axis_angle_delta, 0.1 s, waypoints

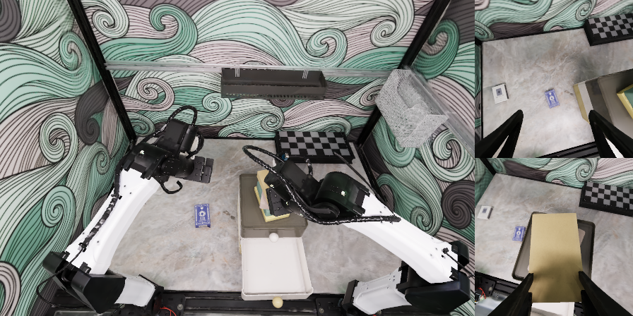R 223 -64 306, 61 17 -77, 27 -96 1, 56. L 311 181 305, 58 -16 -80, -20 -98 4, 91. Camera -144 60 877, 66 -1 -75, 2 -100 2

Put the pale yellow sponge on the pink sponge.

right position: 0.0 -0.1 0.0; rotation: -0.80 -0.21 0.57 0.2; gripper: 5.1
left position: 0.0 0.0 0.0; rotation: -0.41 -0.91 0.02 0.2; gripper: 9.2
